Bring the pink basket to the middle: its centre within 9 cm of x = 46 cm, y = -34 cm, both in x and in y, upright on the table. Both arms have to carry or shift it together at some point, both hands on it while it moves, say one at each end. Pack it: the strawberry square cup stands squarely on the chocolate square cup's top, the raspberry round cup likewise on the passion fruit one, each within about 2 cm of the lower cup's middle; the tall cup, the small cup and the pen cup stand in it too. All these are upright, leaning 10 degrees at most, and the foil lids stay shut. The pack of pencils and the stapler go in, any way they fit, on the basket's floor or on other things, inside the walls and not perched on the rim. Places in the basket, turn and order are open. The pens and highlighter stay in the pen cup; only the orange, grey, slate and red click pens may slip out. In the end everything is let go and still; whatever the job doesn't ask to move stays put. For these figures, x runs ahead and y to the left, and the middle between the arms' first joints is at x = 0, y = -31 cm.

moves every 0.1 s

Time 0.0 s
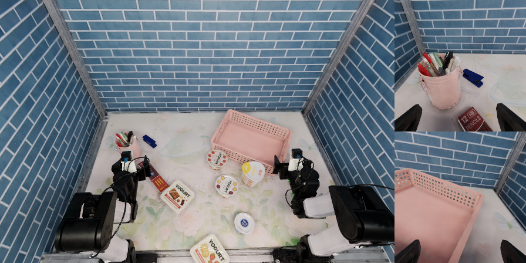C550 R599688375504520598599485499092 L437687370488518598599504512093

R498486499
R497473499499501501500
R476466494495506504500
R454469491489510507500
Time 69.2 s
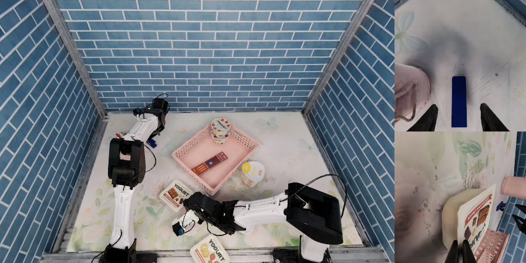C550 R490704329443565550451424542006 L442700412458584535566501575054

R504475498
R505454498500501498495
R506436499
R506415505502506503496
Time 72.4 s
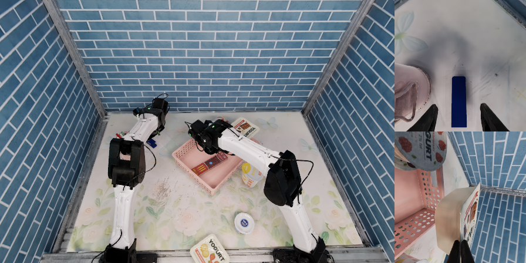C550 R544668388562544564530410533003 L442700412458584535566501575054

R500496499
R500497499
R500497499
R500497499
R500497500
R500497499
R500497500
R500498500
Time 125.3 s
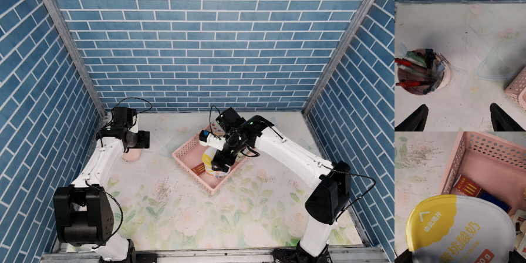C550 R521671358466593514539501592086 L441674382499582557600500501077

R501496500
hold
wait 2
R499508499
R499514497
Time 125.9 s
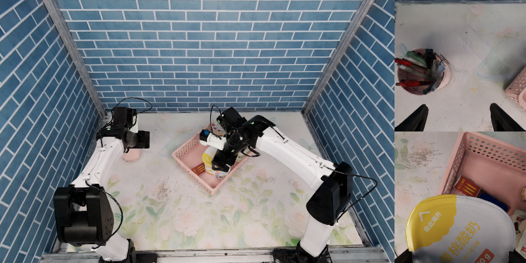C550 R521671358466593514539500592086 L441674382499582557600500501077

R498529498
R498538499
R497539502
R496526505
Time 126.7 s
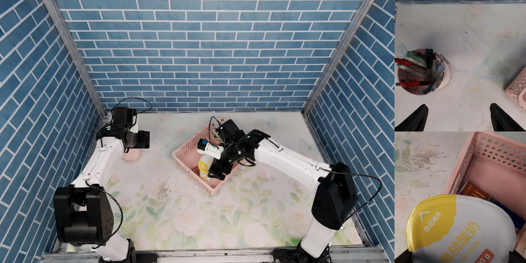C550 R517681356458589515536501593086 L441674382499582557600500501077

R511542503497503491490
R512539505497504491490
R511534507498504492490
R508529507499503494490
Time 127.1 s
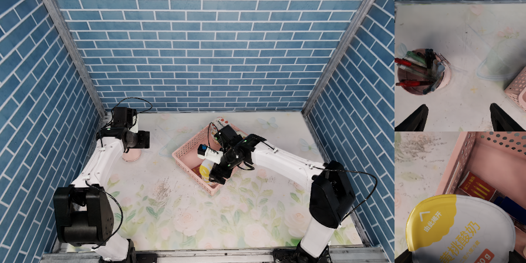C550 R519688355462592513536502593086 L441674382499582557600500501077

R507526508500503495490
R506525508500503496490
R506522507499503496490
R507520507499503495490
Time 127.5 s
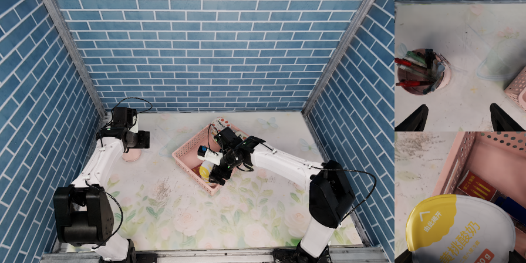C550 R519690355462591514536501593086 L441674382499583557600500501077

R507519507499503495490
R507518506499503495490
R507518506499503495490
R507516505499503496490
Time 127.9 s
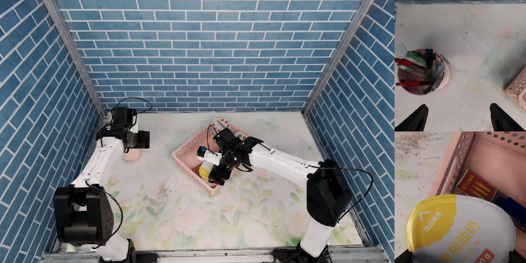C550 R519693356463592514537501593086 L441674382499583557600500501077

R507511504499502497490
R505504502
R502500501
hold
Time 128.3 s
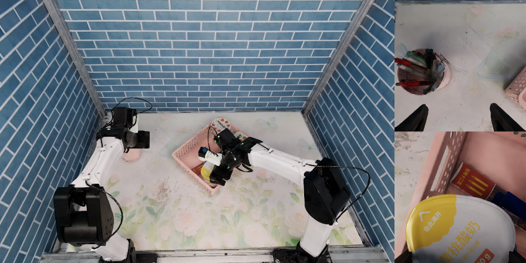C550 R521695357466593514539500592086 L441674382499583557600500501077

hold
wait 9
R499499499500500500514 L490500501500505500500
R499499499500500500508 L481500502500509500500
R505496497500500500506 L465500503501517500500
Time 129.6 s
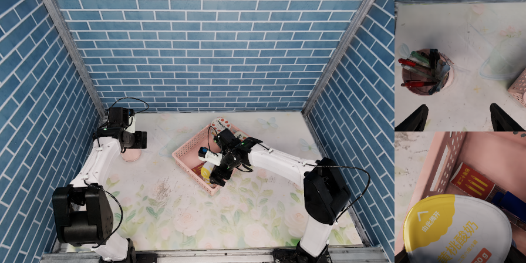C550 R521695357466593514539500592092 L439675382500583556600500499077

R511492495 L457498505501525501500
R514478491500501501500 L456500507502531501500
R516464488500502501500 L461501508504535501500
R524458471503509505500 L479510504503530500500
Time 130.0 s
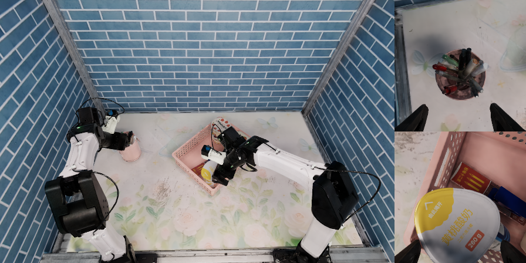C550 R524688356464592517540499591092 L418678383511583555598501479077

R532461455504516509500 L494517501503524499500
R540469443505522511500 L506510500502517499500
R538474444506525511500 L510502500503512499500
R527480459505523510500 L508499500502508499500
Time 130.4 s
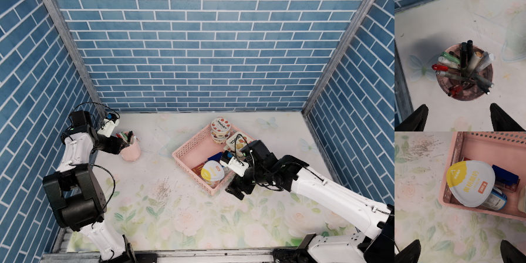C550 R535677340458586529554499584092 L416682383518583553594501467077

R522487471504521508500 L507499500502506498500
R515497487501515503500 L506499500501504498500
R510506496499510499500 L506499500501504498500
R507509501498507497500 L505500499500503498500
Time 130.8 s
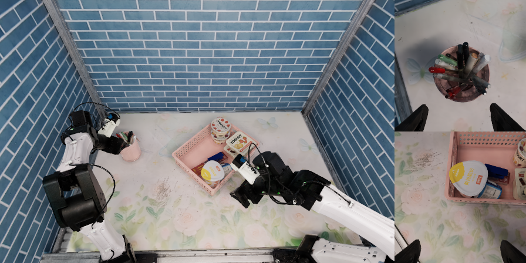C550 R539671332454580539566501575092 L417681383520582554593501463077

R505510501498504497500 L503500499
R504510500498503496500 L502501499
R504510500499502496500
R503509499499501497500
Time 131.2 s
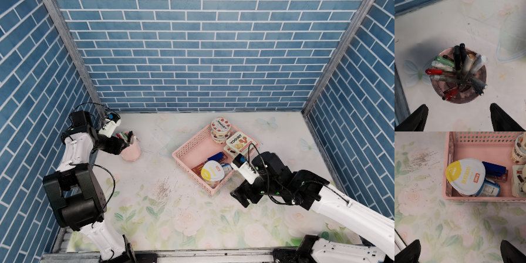C550 R540672333456581539568501573092 L418681383522581554592500461077

R503507499
R501503499
hold
hold
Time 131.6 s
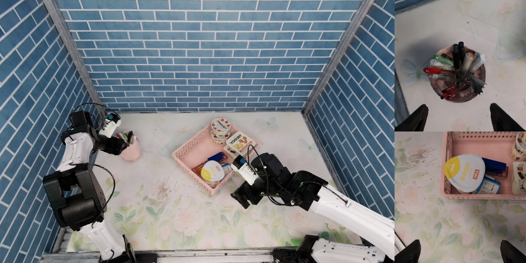C550 R541673333458582539568501573092 L418682383523582553592499461077

L499498501
L499498501
L499498501
L499498501
L499498501
L499498501
L499498501
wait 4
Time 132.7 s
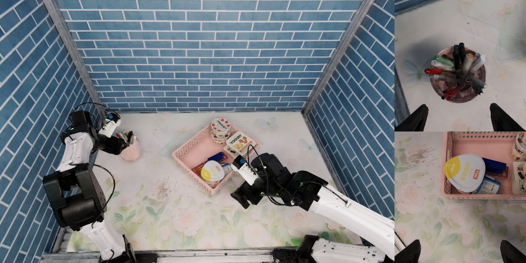C550 R541673333458582539568501573092 L418681383523582553592500461077

L500513501500499501513
L500526501500499500513
L500538501500499500507
L499543500
